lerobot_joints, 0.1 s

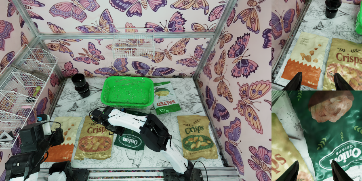R joints 62 130 110 -73 17 89, 244 49 73, 21 -17 -96, -45 -89 6, 60. L joints 9 28 48 -65 -5 -4, 162 345 230, 69 19 -70, 26 -97 0, 55. Camera -112 -54 895, 63 0 -78, -1 -100 0
{"right_j1.pos": 62.1, "right_j2.pos": 129.7, "right_j3.pos": 109.9, "right_j4.pos": -73.2, "right_j5.pos": 16.8, "right_j6.pos": 89.1, "right_grip.pos": 64, "left_j1.pos": 8.8, "left_j2.pos": 27.8, "left_j3.pos": 47.8, "left_j4.pos": -64.8, "left_j5.pos": -5.1, "left_j6.pos": -3.7, "left_grip.pos": 58}

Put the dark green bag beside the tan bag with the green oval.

{"right_j1.pos": 54.3, "right_j2.pos": 119.8, "right_j3.pos": 101.0, "right_j4.pos": -70.1, "right_j5.pos": 6.9, "right_j6.pos": 105.9, "right_grip.pos": 65, "left_j1.pos": 8.8, "left_j2.pos": 27.8, "left_j3.pos": 47.8, "left_j4.pos": -64.8, "left_j5.pos": -5.1, "left_j6.pos": -3.7, "left_grip.pos": 58}
